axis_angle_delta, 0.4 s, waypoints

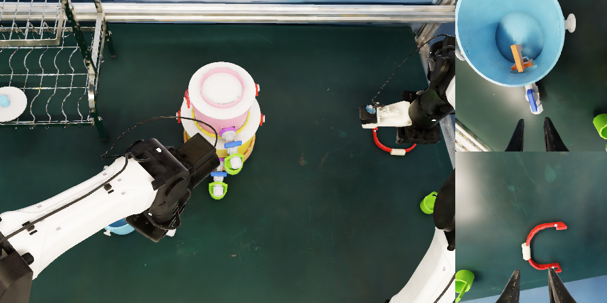R 407 -412 85, 9 1 -100, 99 -9 9, 31. L 230 87 86, 4 11 -99, 83 -55 -2, 21. Camera -4 4 866, 43 -6 -90, -3 -100 5

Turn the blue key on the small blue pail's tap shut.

right position: -0.9 -1.6 -1.3; rotation: -0.15 0.95 0.27 4.8; gripper: 3.2
left position: 0.0 0.0 0.0; gripper: 2.2
